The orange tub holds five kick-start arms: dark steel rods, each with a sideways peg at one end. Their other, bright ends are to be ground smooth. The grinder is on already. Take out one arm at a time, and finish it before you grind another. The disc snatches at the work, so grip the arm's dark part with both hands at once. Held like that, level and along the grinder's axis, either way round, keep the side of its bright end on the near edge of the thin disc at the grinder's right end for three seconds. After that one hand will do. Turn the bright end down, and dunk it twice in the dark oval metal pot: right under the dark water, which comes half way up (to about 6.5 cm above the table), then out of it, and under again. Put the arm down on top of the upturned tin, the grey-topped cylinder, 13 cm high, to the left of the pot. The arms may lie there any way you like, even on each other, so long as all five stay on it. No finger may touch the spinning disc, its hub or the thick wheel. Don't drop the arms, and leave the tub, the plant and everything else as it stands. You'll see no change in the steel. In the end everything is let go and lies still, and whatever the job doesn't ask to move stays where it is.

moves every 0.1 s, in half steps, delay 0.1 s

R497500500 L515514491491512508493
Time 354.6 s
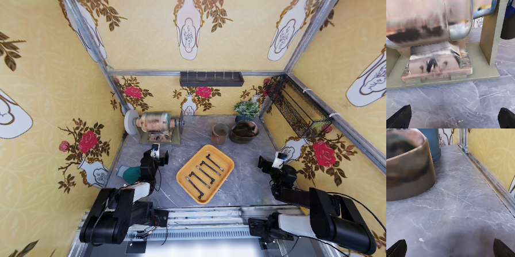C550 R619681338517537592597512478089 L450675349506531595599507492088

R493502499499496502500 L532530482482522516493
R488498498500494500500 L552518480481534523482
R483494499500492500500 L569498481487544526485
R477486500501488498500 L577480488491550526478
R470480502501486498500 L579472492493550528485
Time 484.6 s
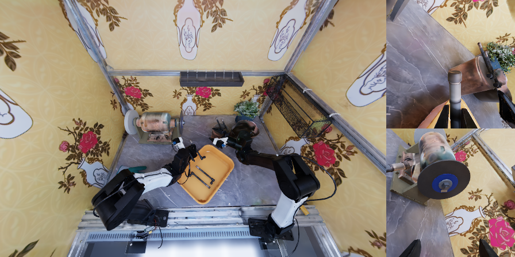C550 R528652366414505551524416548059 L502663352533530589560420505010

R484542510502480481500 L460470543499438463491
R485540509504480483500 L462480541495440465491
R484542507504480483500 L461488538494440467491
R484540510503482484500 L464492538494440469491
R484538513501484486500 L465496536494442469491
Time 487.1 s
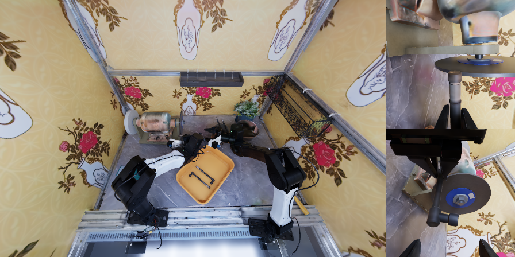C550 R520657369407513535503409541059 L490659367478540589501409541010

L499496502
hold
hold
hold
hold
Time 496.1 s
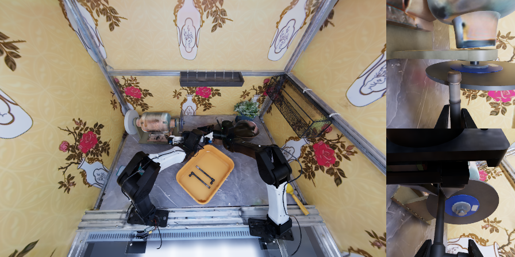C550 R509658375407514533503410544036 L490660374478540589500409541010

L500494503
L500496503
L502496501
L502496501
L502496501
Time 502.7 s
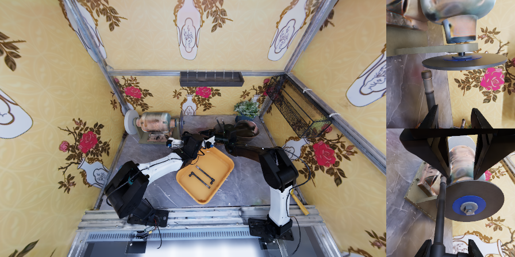C550 R513661369408519535499412547036 L492650362483533593506406535032

R574494488487518469490 L506514467501524521500
R563490486489514473490 L506526474498522522500
R567480487490518471490 L518516478502528520500
R571490486487520466490 L524510480505534519500
R568502486484518466490 L522514479503532518500
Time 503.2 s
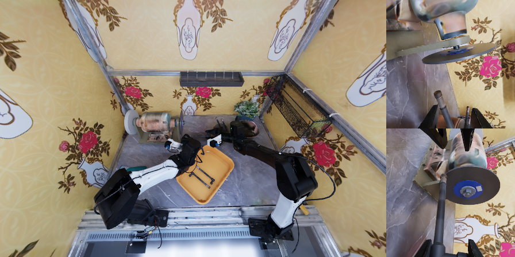C550 R524655366416534542490414550036 L491651357490529595523408531032

R574488485485520465490 L525512479503536518500
R580476487486522463490 L529510480505540519500
R570474490488520467490 L526514480505536517500
R574464488491520467490 L528514479505538519500
R578464486488522464490 L530514478505540519500
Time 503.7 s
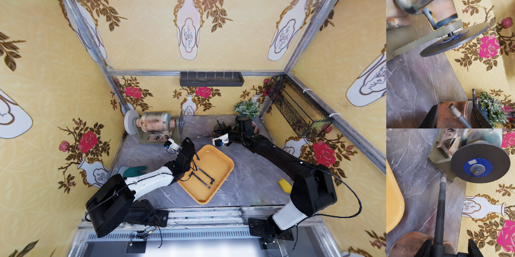C550 R536650362430552550479420556036 L494652353505525597540411522032

R571474486488518467490 L528514479503536518500
R575468484488520467490 L528512479503538518500
R579466482488522464490 L530514476505540519500
R569470484490520468490 L525518476503538518500
R576462489491520467490 L523520475505538519500
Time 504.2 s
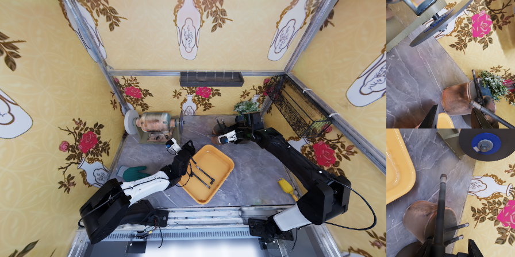C550 R548641360449566555471427561036 L497653348522523595555417508032

R583462490493522464490 L523518475505542522500
R573470495494518469490 L520516478503536518500
R581484504491520467490 L522516476503538518500
R591496512488524464490 L524518473504542521500
R577502516490520468490 L519522477502536517500
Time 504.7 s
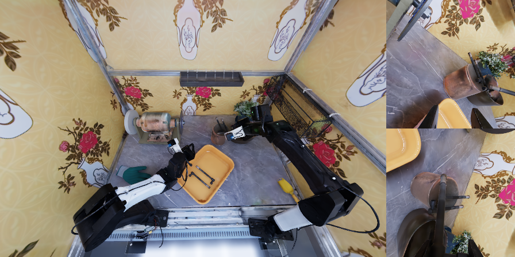C550 R561632359469574560465432565036 L499654344537523590566425492032

R581516524485522465490 L521522474502538520500
R588528525480524461490 L522524469501542521500
R576528523482520468490 L520524472500536518500
R586524524482522465490 L520528470499538520500
R593520522482524462490 L521534465500542523500
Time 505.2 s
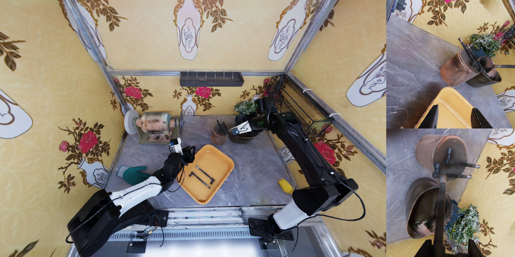C550 R574631363491580560462442572036 L502654341551523583571434475032

R578518522485520467490 L515534469496536520500
R585522522483522463490 L515534466498538522500
R592522523480524461490 L517536463498542524500
R579520523484522466490 L515536469496536520500
R576520536490520471490 L515536466496538520500
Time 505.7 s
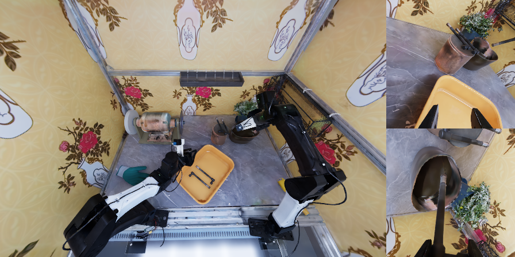C550 R587628370513581558462450578036 L504656337563528573573446458032

R570518547496518473490 L516534464497540523500
R559514551499516479490 L514528467498534519500
R551544549495512483490 L515522469498536519500
R542572544490510487490 L517516470499536517500
R536584545489506488490 L514512473497536516500
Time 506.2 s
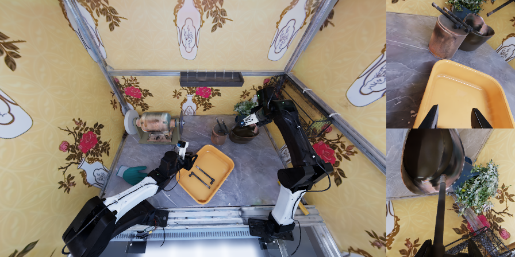C550 R595630376524578557463453580036 L505661332570536561571458443032

R533606545485506490490 L517506473499536514500
R530616542484504492490 L516506471499534514500
R528618541484504492490 L516508471499534514500
R523596535487504494490 L512508476497528510500
R523596532487502494490 L510508478497528510500
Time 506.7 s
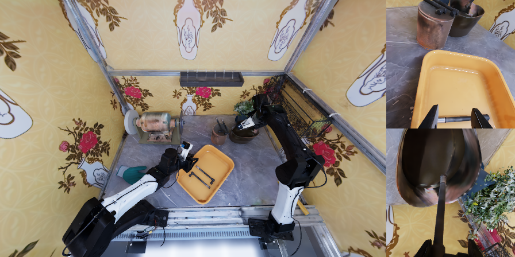C550 R598646382527581551462460583036 L507662329576542550564468430032

R526600529484502495490 L512508476497530513500
R528616526479504494490 L513508474497532516500
R525600520481504495490 L510510478494526511500
R521588512483502496490 L510516475493532515500
R521570506485502496490 L510522469495538519500
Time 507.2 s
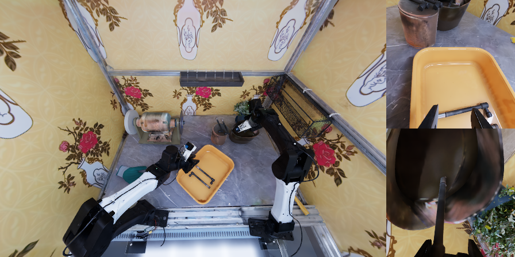C550 R599658386528584547462465586036 L508662326578547541555477420032

R520556501485502496490 L513518464497544523500
R519556492483502496490 L514518460497548526500
R518542481480502496490 L514516460497546526500
R518528471478502495490 L517516460495546525500
R518498468480502496490 L516516461494540521500
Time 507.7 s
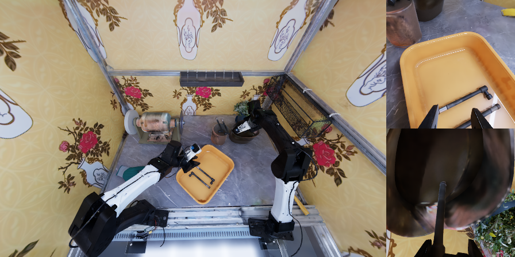C550 R600660385528585545462467586036 L510662324577558526538492408032

R517472470487502497490 L516516461492536516500
R516456477493502497490 L512514463490530512500
R516464477493502497490 L511512468488524511500
R516470477493502497490 L510510472487520507500
R516472480493502497490 L511508473487518507500
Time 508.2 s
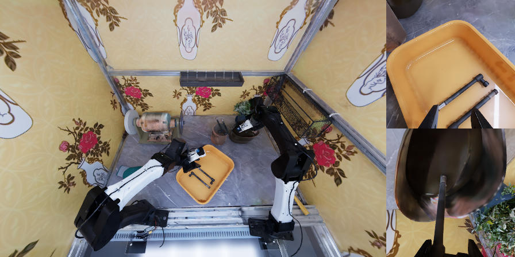C550 R600652383528585545462467586036 L511663321574566516523499403032

R516476480493502497490 L511510473487518507500
R515480481493502497490 L513508474488518506500
R517490483491504495490 L512508476488516506500
R515494484490504497490 L509508476486514504500
R514494486493504497490 L510508478486512504500
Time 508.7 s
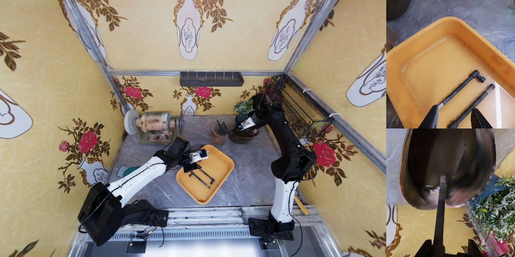C550 R600645381528584546462466586036 L513663319572569511514502401032

R516500487490502497490 L509508479485512506500
R514516489488502496490 L508508481486510504500
R515516491488504496490 L507506482485506503500
R515524494488504496490 L504508483484504500500
R515524494488504496490 L504506485484502500500
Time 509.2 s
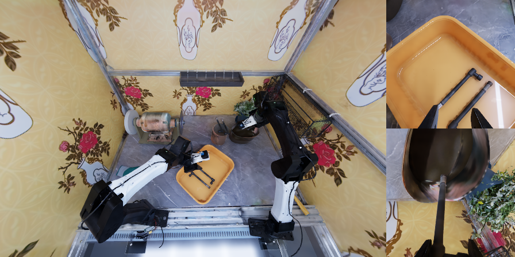C550 R600641380528584547462465585036 L513663318570571508509503400032

R515530497488502496490 L506506487484502500500
R515530497488502496490 L506506487484500500500
R514528499490504497490 L506504487486500499500
R513520497493502497490 L504502488488500498500
R510508498 L503498493491500498500
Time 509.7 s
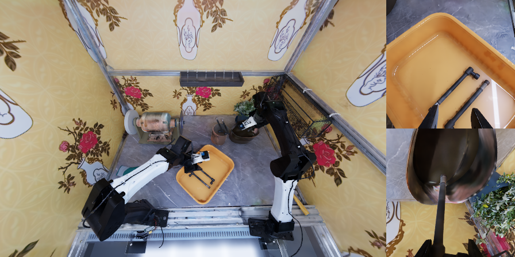C550 R601645380529586542462470587036 L513664317570572505509499400032

R504498498 L503498497
R501496498
hold
hold
hold
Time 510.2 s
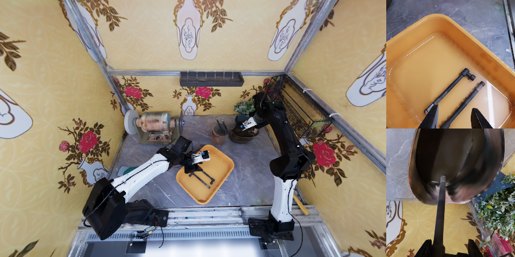C550 R602646380530586542462470588036 L514664316570571503509496400032

hold
hold
hold
hold
hold
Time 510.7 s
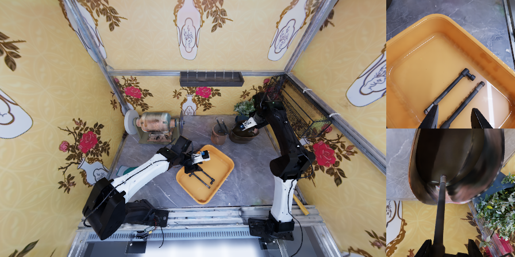C550 R602646380530586542462470588036 L514664316570571503509496400032

hold
hold
hold
hold
hold
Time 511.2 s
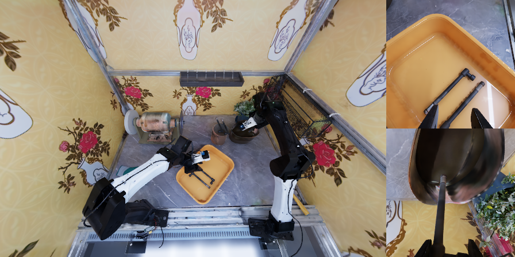C550 R602646380530586542462470588036 L514664316570571503509496400032

hold
hold
hold
hold
hold
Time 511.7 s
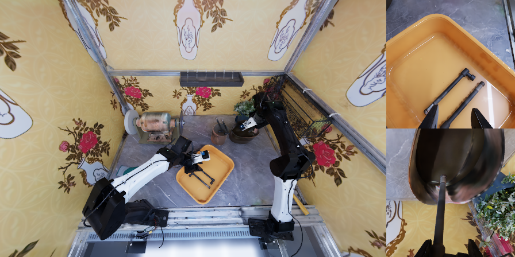C550 R602646380530586542462470588036 L514664316570571503509496400032

hold
hold
hold
hold
hold
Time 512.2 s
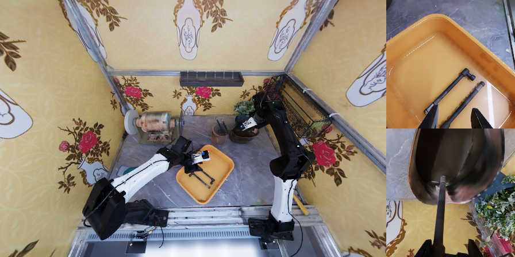C550 R602646380530586542462470588036 L514664316570571503509496400032

hold
hold
hold
hold
hold
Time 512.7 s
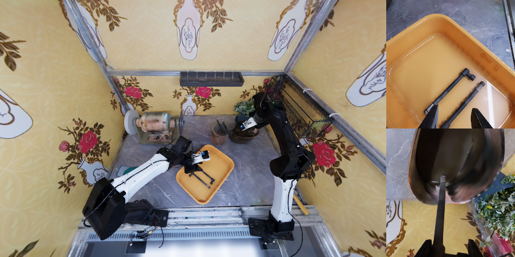C550 R602646380530586542462470588036 L514664316570571503509496400032

hold
hold
hold
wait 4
R496510520507496501490 L496508489502514510500
R493518541513492503490 L493518477506526521500
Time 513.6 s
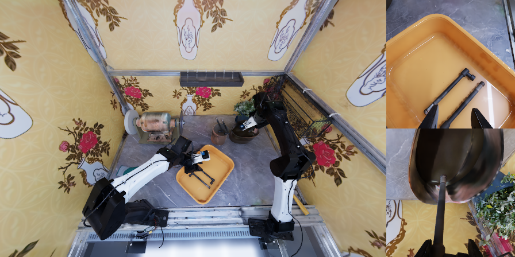C550 R602645380530585543462470587036 L514664316570572503508496400032

R491542555515486504490 L494518472507534526500
R490560566515482504490 L495518468509538528500
R492560561513482503490 L491516472505532525500
R496564546509486502490 L491520472507534526500
R499570533503488503490 L493522471507538529500
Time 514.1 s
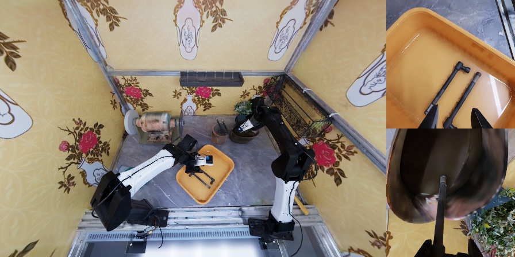C550 R601657387525584547455467583036 L515666313559580494487502401032

R501558521500492503490 L495520475505532525500
R501540514499496504490 L492520475506534528500
R498528512501498506490 L490522474506536531500
R499516502501504514490 L493524471508542535500
R499508492501510524490 L492526468508546535500
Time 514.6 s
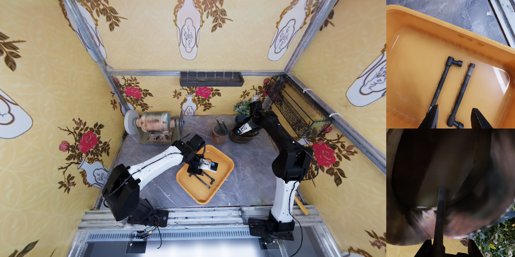C550 R600664388522585547453467582036 L517669310545589488464505407032

R506478479505518535490 L490528468507546536500
R513450472510524544490 L491526470507544536500
R516432464514528550490 L493522474506538531500
R514430460514530553490 L493518474503530525500
R511440458513530554490 L488512480500518518500
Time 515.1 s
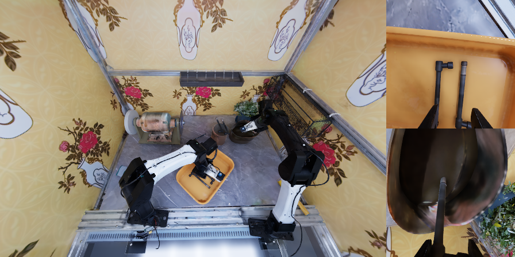C550 R606653383511585551473453584036 L521672307527595485440504420032

R506452458510530557490 L486508486499510514500
R502458460510528557490 L484504487497506510500
R502456463510528557490 L486504489495504509500
R498456470513530557490 L486504489495502509500
R495454478517530555490 L486506489495502509500
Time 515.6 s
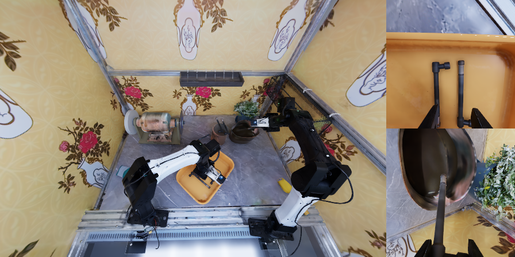C550 R610641374498581558505442581036 L521673307524596485437504423032

R478466490519530556490 L486506489495502509500
R463474504521530556490 L489504488495502506500
R449486515523530557490 L493502492496500505500
R440492523525530559490 L495500496
R429494524526528557490
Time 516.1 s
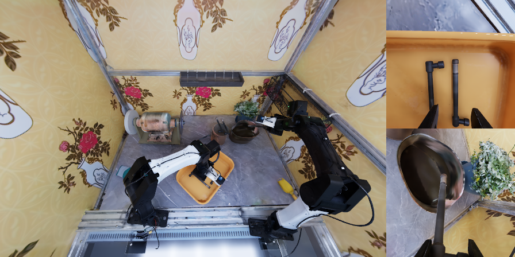C550 R607639368490575566538442572036 L519673305520596483436500423032

R420490528527528558490
R416484530530528558490
R419480533532530559490
R420480535533530558490
R421482537533532558490
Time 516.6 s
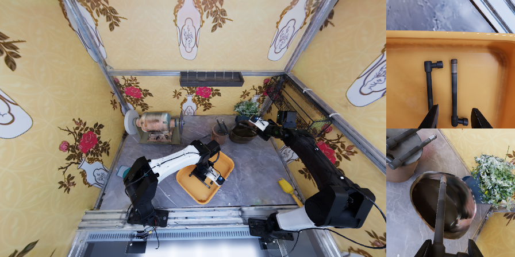C550 R592642367482564575565451558036 L519673305520597483436500423032

R423486541533532558490
R423486541533534558490
R423488543533536558490
R422484542535536559490
R420486541533534555490
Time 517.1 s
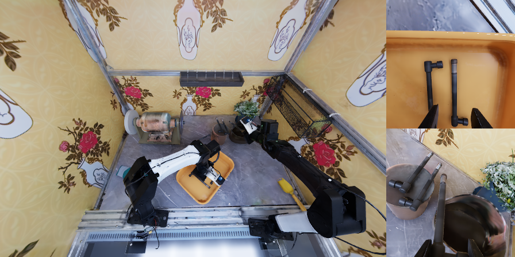C550 R575649369480552583586468540036 L519673305520597483436500423032

R422492539530532552490
R427502539526528547490
R431516537522524543490
R439522533517522537490
R446516528515518533490
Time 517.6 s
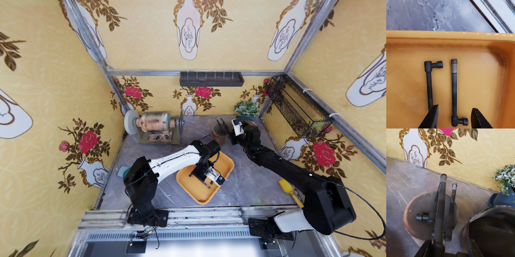C550 R559653371481540590595485527036 L519673305520597483436500423032

R453508526516516528490
R463506524515514525490
R472504521514512521490
R476506520510510519490
R478506518510508516490
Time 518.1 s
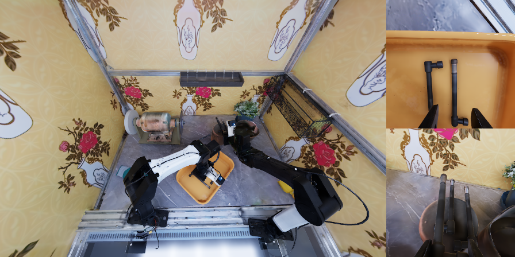C550 R552654373483535592598494520036 L519673305520597483436500423032

R475508518510506516490
R473508517509506515490
R473508517509506515490
R473506517509506515490
R476502520510506513490
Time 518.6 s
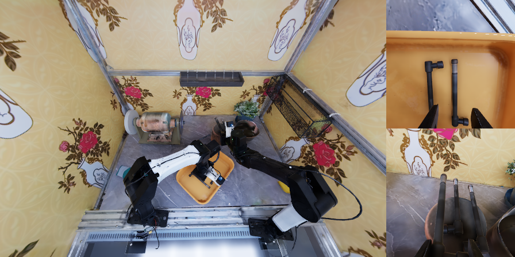C550 R549657373484535592598497518036 L519673305520597483436500423032

R482496519511504512490
R486492520511504512490
R488488518511502512490
R488490518510502510490
R488492518511502509490
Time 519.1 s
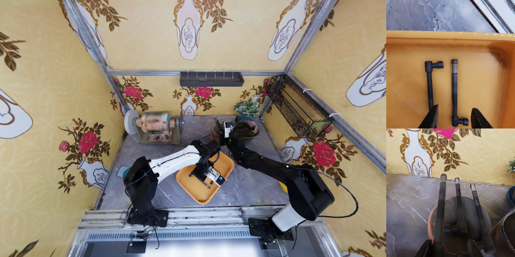C550 R548657373485534593599499517036 L519673305520597483436500423032

R489490517509502508490
R490484512509500508490
R492476509509500508490
R495476506509500505490
R497486503
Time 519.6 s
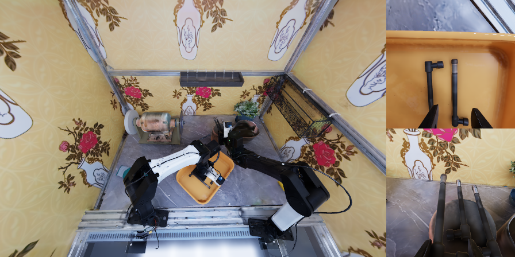C550 R547657375484530594599502516036 L519673305520597483436500423032

hold
R501504498
R501506498
R501506498
R501506498
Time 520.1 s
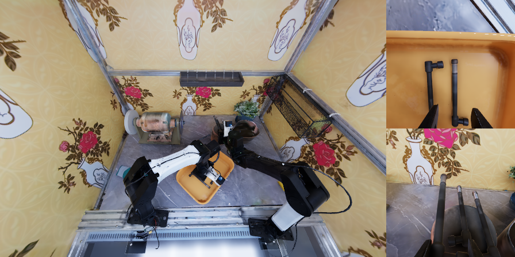C550 R547656375484528595599502516036 L519673305520597483436500423032

R501506498
R501506498
R501506498
R501506498
R501506498
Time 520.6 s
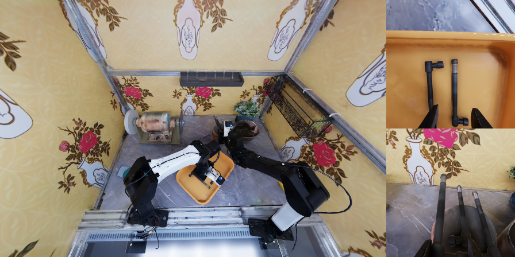C550 R547656375484528595599502516036 L519673305520597483436500423032

R501506498
R501506498
R501506498
R501506498
R501504498
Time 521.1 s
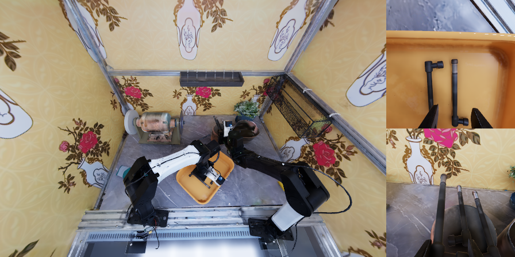C550 R547656375484529594599502516036 L519673305520597483436500423032

hold
hold
hold
hold
hold
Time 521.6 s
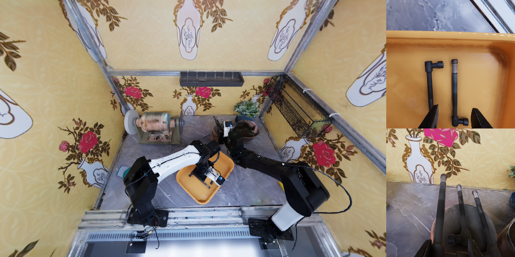C550 R547656375484529594599502516036 L519673305520597483436500423032

hold
hold
hold
hold
hold
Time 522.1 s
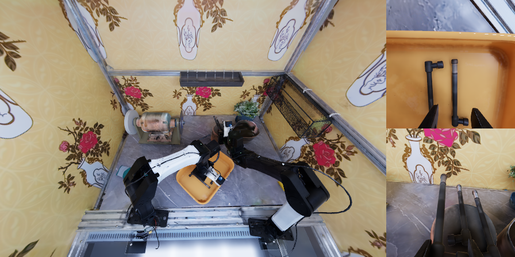C550 R547656375484529594599502516036 L519673305520597483436500423032

hold
hold
hold
hold
hold
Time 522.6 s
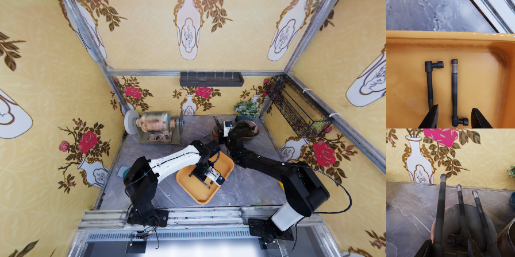C550 R547656375484529594599502516036 L519673305520597483436500423032

hold
hold
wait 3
R496506505497498503490 L512514507504500495500
R495512509498498506490 L521528515508502491500
R494524513496498505490 L514558511506502492500
